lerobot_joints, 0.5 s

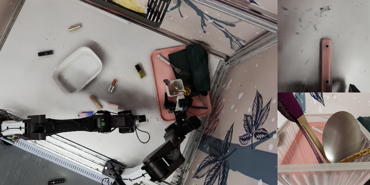R joints -27 129 56 50 -59 -19, 477 -388 48, 81 54 -21, 55 -83 -3, 89. L joints -63 146 121 -32 6 -6, 263 -252 19, 16 -51 -84, -87 -48 12, 56. Camera 321 -254 1115, 8 4 -100, 39 -92 0
{"right_j1.pos": -26.8, "right_j2.pos": 129.3, "right_j3.pos": 56.2, "right_j4.pos": 50.5, "right_j5.pos": -59.3, "right_j6.pos": -18.6, "right_grip.pos": 100, "left_j1.pos": -63.0, "left_j2.pos": 145.7, "left_j3.pos": 121.1, "left_j4.pos": -32.1, "left_j5.pos": 5.8, "left_j6.pos": -6.1, "left_grip.pos": 63}

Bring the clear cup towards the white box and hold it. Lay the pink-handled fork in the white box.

{"right_j1.pos": -26.3, "right_j2.pos": 129.4, "right_j3.pos": 56.4, "right_j4.pos": 51.6, "right_j5.pos": -58.8, "right_j6.pos": -17.8, "right_grip.pos": 100, "left_j1.pos": -63.0, "left_j2.pos": 145.7, "left_j3.pos": 121.2, "left_j4.pos": -32.0, "left_j5.pos": 5.8, "left_j6.pos": -6.1, "left_grip.pos": 62}
